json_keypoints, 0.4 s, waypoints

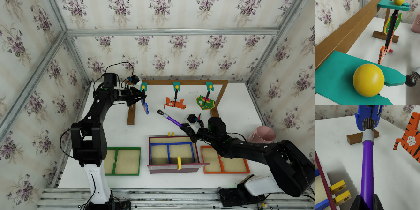R 321 -77 134, 61 72 -34, 78 -62 8, 15. L 477 110 221, 23 -90 -38, -97 -26 3, 12. Camera -109 95 891, 61 -6 -79, -10 -99 0
{"right": {"points": [247.6, -163.2, 174.3, 307.4, -66.3, 132.5, 334.3, -87.9, 135.3]}, "left": {"points": [450.0, 217.6, 266.5, 461.6, 105.9, 221.5, 492.4, 114.1, 220.4]}}

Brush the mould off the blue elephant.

{"right": {"points": [255.0, -175.8, 186.0, 333.7, -91.8, 150.8, 347.4, -106.1, 153.1]}, "left": {"points": [451.9, 216.9, 267.7, 470.3, 106.9, 222.3, 489.7, 112.1, 221.9]}}
